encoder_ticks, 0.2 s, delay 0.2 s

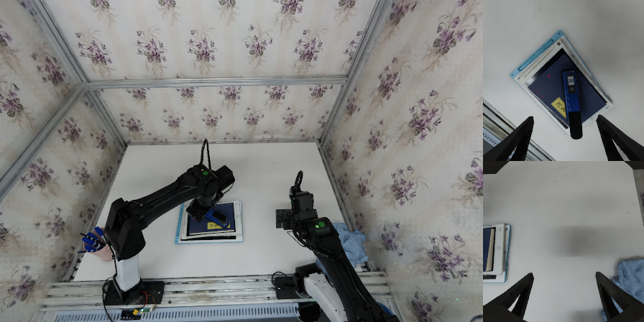R joints 11 48 39 -48 7 10, 223 -278 130, 56 0 -83, 0 -100 0, 89. L joints -48 112 100 -81 -12 -101, 265 57 133, 14 17 -98, 79 -61 1, 86. Camera -125 -70 894, 63 -3 -77, -3 -100 1
2170,2599,2490,1500,2122,2159,89,1497,3321,3191,1130,1909,896,86

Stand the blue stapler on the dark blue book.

2170,2599,2490,1500,2122,2159,89,1650,3022,2925,1214,1847,1297,89
